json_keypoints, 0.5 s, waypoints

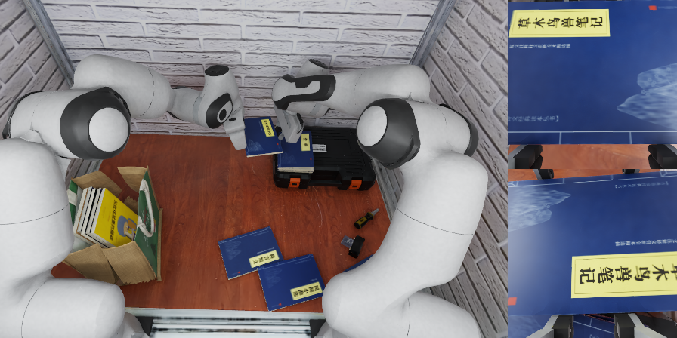R 655 -146 166, -8 34 -94, 98 20 -1, 29. L 621 1 172, 8 -20 -98, -98 -22 -3, 78. Camera -115 -40 891, 63 -1 -78, 1 -100 3
{"right": {"points": [664.4, -186.1, 278.2, 630.8, -150.7, 165.8, 678.7, -141.0, 165.2]}, "left": {"points": [611.7, 25.3, 289.2, 573.0, -9.7, 170.5, 668.6, 11.5, 173.5]}}

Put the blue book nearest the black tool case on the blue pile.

{"right": {"points": [644.7, -231.3, 286.2, 610.6, -190.8, 175.7, 659.6, -181.3, 175.4]}, "left": {"points": [606.0, -61.6, 298.7, 563.3, -97.3, 181.6, 660.0, -81.1, 182.4]}}
